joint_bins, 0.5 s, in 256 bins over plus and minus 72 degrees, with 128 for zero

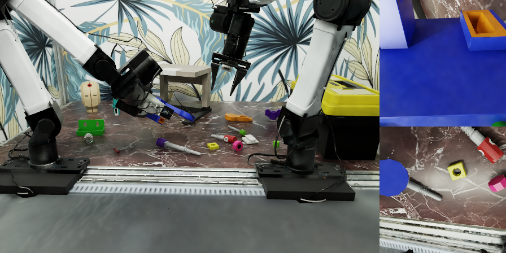R joints 38 75 69 -75 -12 42, 172 -129 182, -3 26 -96, -7 -96 -26, 50. L joints -71 71 28 -6 -60 70, 221 108 132, 92 -3 -40, -35 44 -83, 26. Camera -658 -73 354, 95 4 -32, 4 -100 0

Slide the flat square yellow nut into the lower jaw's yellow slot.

155 116 94 162 160 132 135 128 128 128 128 128 128 0
